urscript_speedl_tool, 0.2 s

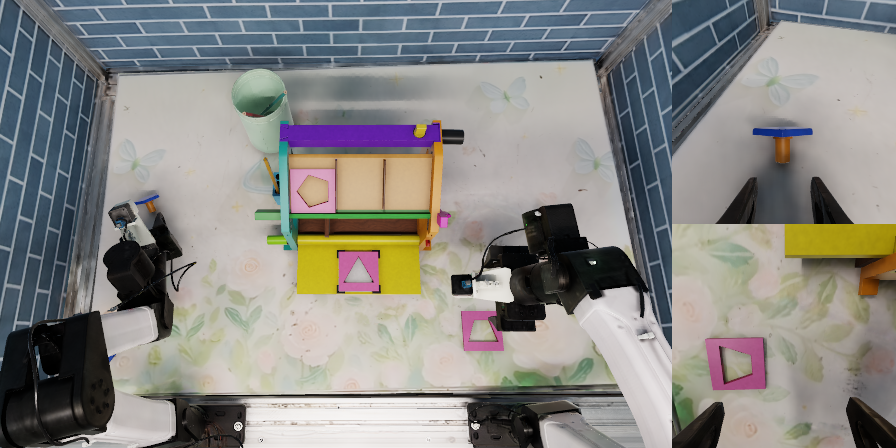R 260 757 78, -21 98 0, 0 0 100, 87. L -396 830 227, -29 47 84, 95 0 33, 39. Camera 868, -2 97 26, 100 2 0

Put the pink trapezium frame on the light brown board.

speedl(in_tool([-0.099, -0.082, 0.100, 0.01, 0.02, 0.14]), a=5) # right
rq_move(14) # right
speedl(in_tool([0.000, 0.000, 0.000, 0.00, 0.00, 0.00]), a=5) # left
rq_move(146) # left
